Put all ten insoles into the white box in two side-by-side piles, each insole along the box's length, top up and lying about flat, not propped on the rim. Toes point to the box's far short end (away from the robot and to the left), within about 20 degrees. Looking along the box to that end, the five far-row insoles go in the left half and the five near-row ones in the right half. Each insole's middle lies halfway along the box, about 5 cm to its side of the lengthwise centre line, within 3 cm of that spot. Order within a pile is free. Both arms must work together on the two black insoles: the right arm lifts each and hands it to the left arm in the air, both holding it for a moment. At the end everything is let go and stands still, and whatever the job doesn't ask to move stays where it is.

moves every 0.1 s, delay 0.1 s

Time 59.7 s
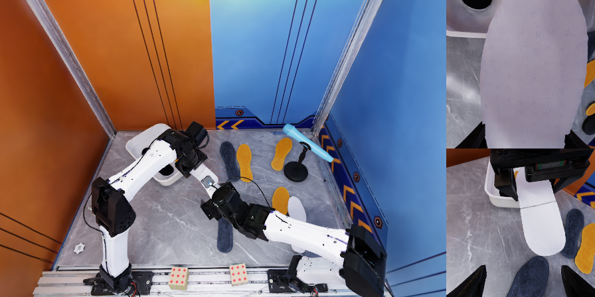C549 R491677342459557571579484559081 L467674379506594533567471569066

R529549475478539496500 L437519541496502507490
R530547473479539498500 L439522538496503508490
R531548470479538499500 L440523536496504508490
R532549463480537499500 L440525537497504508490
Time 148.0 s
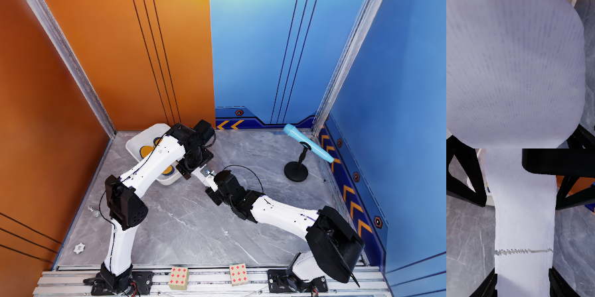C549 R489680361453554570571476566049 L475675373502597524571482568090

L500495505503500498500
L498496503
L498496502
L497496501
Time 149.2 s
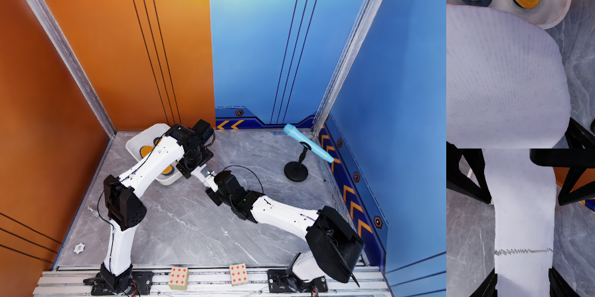C549 R489681360453554569571476567048 L475674374503596526571479567090

hold
L500500500500500500460
L500500500500500500460
L500500500500500500469
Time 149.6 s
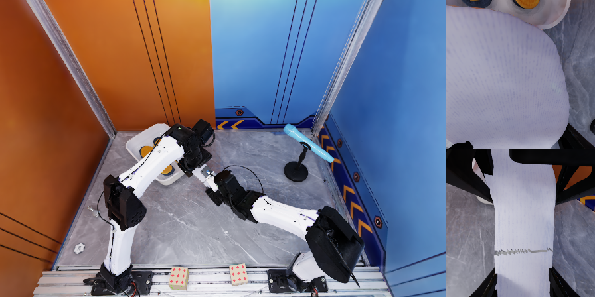C549 R489681360452555569570477567048 L475674374503596526571479567062

L500500500500500500481
L500500500500500500481
L500500499500500500481
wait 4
R500499501500500500528
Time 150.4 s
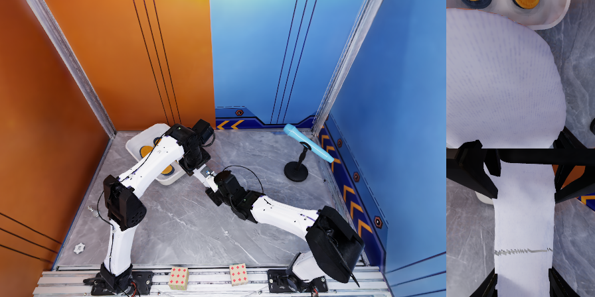C549 R489681360452555569571477567048 L475674374503596526571479567062

R500499501500500500528
R500499500500500500520
hold
hold
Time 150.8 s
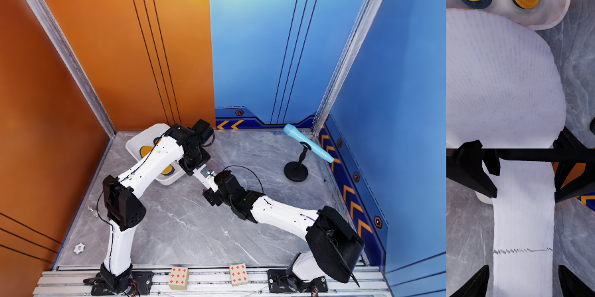C549 R489681360452555569571477567075 L475674374503596526571479567062

hold
R508492489
R515484477499500501500
R530489464494501507500 L489501513
R539498455488501514500 L477501526
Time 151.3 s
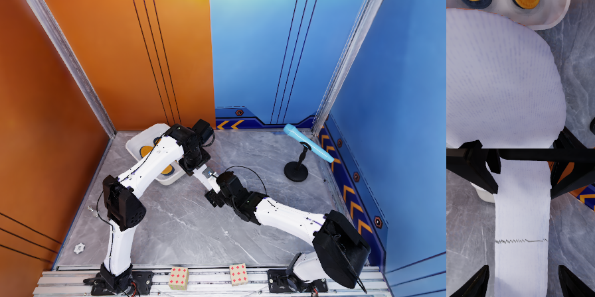C549 R493677356452553569571478567075 L475674374503596526571479567062

R536512459484500515500 L462504548504499498490
R528519468483500514500 L454509563507499496490
R512515481487499509500 L454518571510499495490
R502511487491499505500 L459523574512500494490
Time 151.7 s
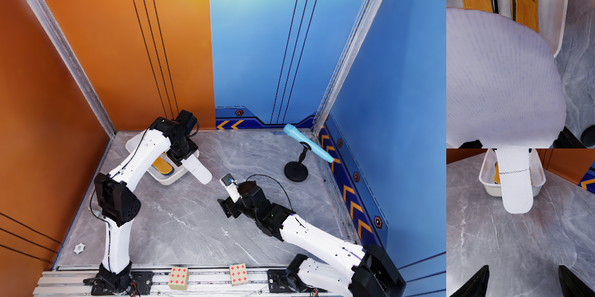C549 R504678346446554565574493567075 L460671387503594533567474569062

R497505493495499503500 L462525576513501493490
R498503496497499502500 L464523579515502492490
R499502498497500502500 L464518581516501492490
R500502498 L464512582517501491490
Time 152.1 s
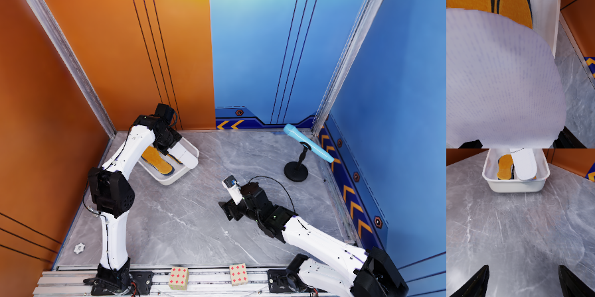C549 R504680344444555562573499568075 L440677410505589545561461569062

R500502498 L473505573516501492490
R500502499 L480501560515502493490
L494502538510503495490
L504503523506504496490
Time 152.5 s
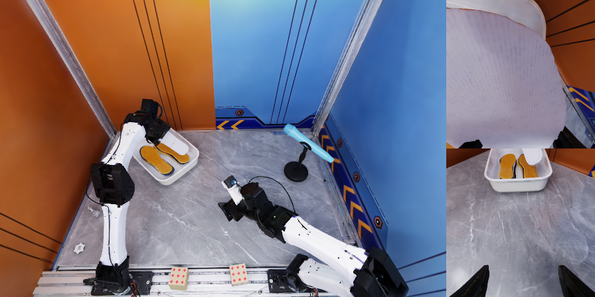C549 R504680344443556560573501568075 L429678427507582557557450565062

L509505515504504496490
L509506513503504497490
L508507512502503497490
L507508511502503497490
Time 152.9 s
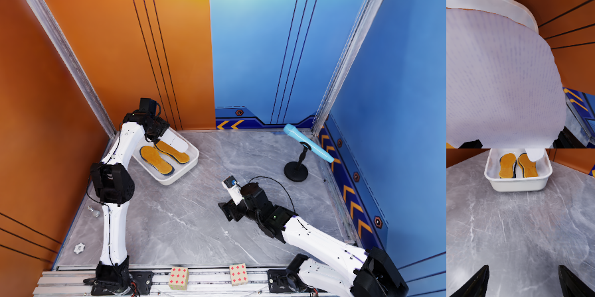C549 R504680344443556560573501568075 L429677428509581558558448563062

L506507510502502498490
L504505506
L502502503
hold
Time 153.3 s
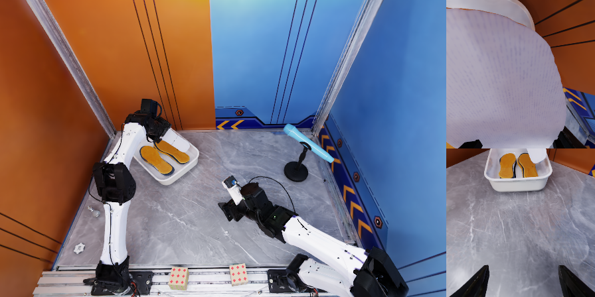C549 R504680344443556560573501568075 L431679431512580559558446561062

hold
L500502499
L500503498
L499503498
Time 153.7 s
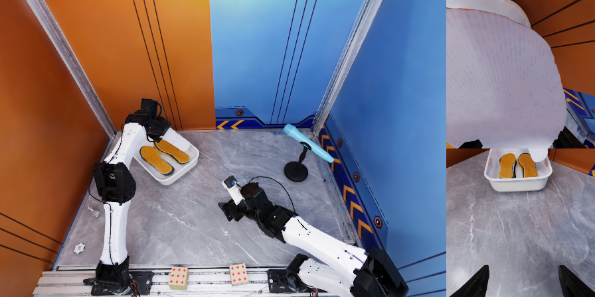C549 R504680344443556560573501568075 L431679431512579560558445561062

L499503498
L499503498
L500502498
L500501498
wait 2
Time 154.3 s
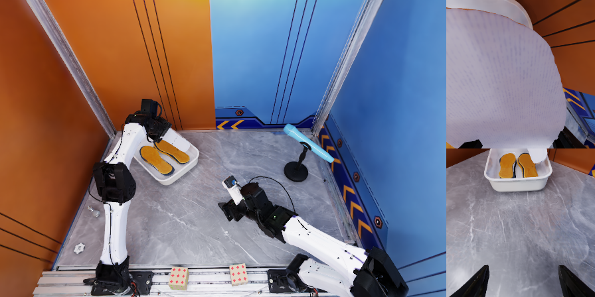C549 R504680344443556560573501568075 L431679431512579560558446561062

L499514500496501501490
L498527500493502501490
L497543501490503502490
L496551502488503503490
L495549502490503502490
L494543502491503502490
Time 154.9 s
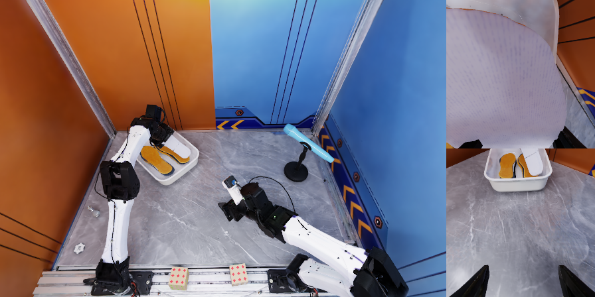C549 R504680344443556560573501568075 L431696431511586549561455565062

L494533500494502501490
L494526501497501501490
L495516499
L495515498
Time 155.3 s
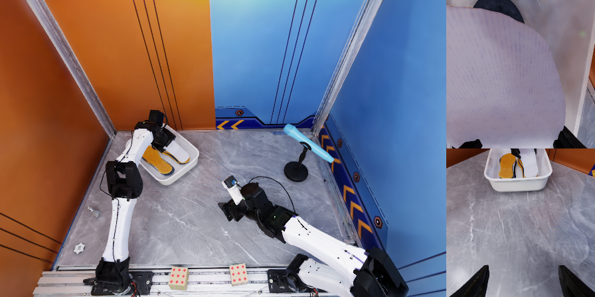C549 R504680344443556560573501568075 L431703432513587547562456565062

L495512496497500502490
L495510495497500502490
L495509494497500502490
L495509494497500502490
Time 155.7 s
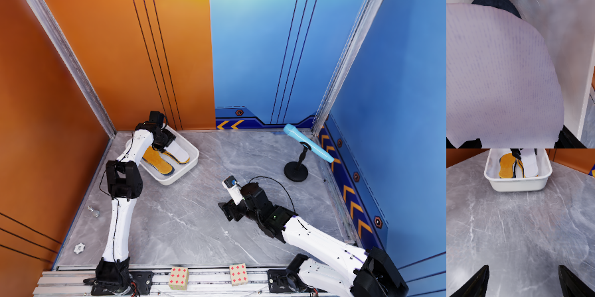C549 R504680344443556560573501568075 L431704433513587548562455564062

L495508494496500502490
L495508493496500502490
L496507493496500502490
L496507494496500502490
L496506495497500501490
L496506495497499501490
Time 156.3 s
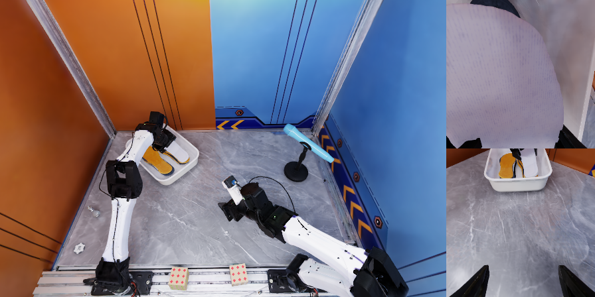C549 R504680344443556560573501568075 L431704433513587548562455564062

L496506495497499501490
L496506495497499501490
L497506496497499501490
L497505496
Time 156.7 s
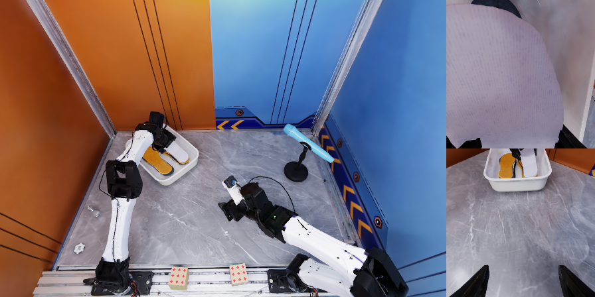C549 R504680344443556560573501568075 L430704432513587547563456564062

L498504497
L499503499
L500503500
L500502501
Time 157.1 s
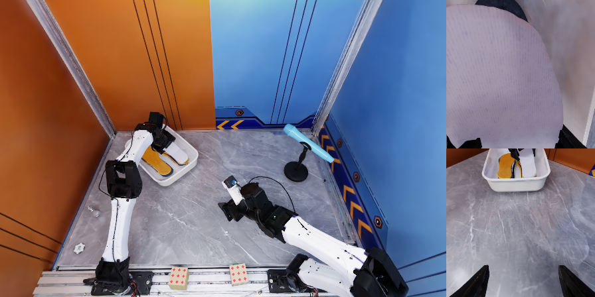C549 R504680344443556560573501568075 L430705431512588545563458565062

L501501502
L501501502
L501501502
L501501503
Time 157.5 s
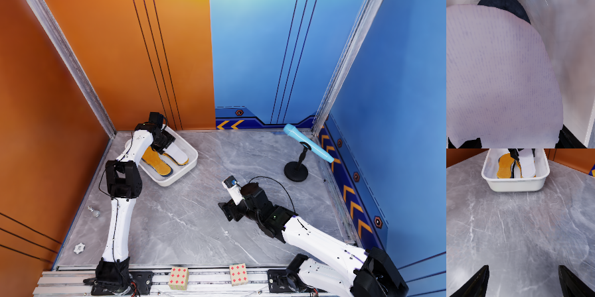C549 R504680344443556560573501568075 L429705431512589545563458566062

L501501503
L501500503
L501500503
L501500503
L501500502501500500514
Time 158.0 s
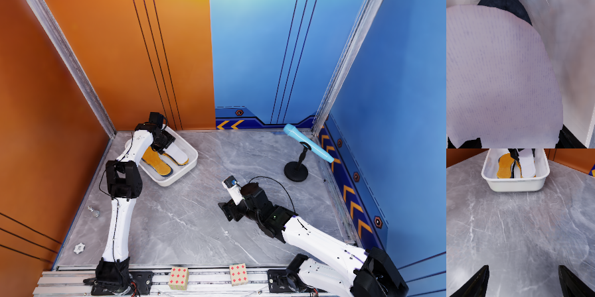C549 R504680344443556560573501568075 L429706431512589545563459566062

L501499502501500500510
L502499501501500499508
hold
hold
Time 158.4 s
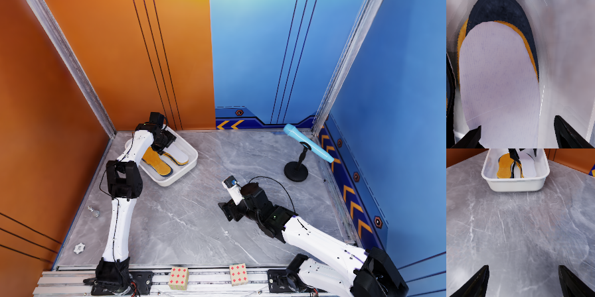C549 R504680344443556560573501568075 L430706431511589545563458566071

hold
L499485491
L497470483
L500450470500499504500
L505429460501498507500
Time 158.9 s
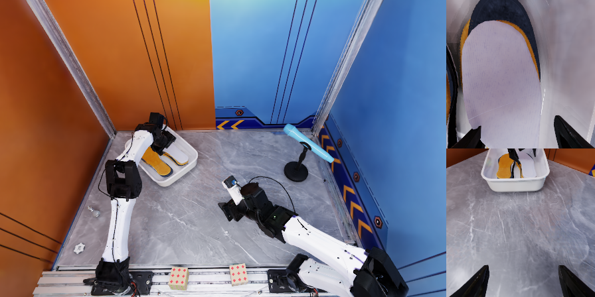C549 R504680344443556560573501568075 L428706427509591541563463568071

L518409456505497514500
L530388460512497518500
L535393466514497518500
L528410471513496515500
